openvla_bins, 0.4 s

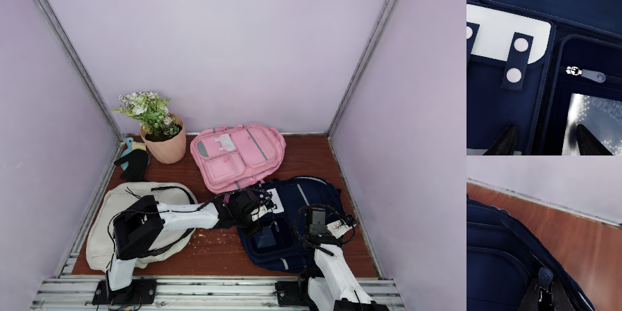R 375 294 813, 72 17 67, 38 72 -58, 10. L 92 256 854, 55 33 77, 40 70 -59, 57. Camera 876, -1 -64 -77

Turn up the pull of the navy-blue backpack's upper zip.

128 128 128 128 128 128 0 122 136 132 125 122 132 166
